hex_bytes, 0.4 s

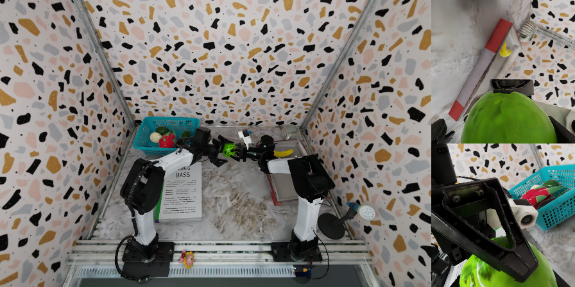R 78 687 542, -99 3 15, 14 53 83, 65. L 80 692 538, 83 47 31, 24 -80 54, 97. Camera 862, 2 76 65, 100 -2 0

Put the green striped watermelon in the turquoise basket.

8028038008008008006988048018087FE8018002CB
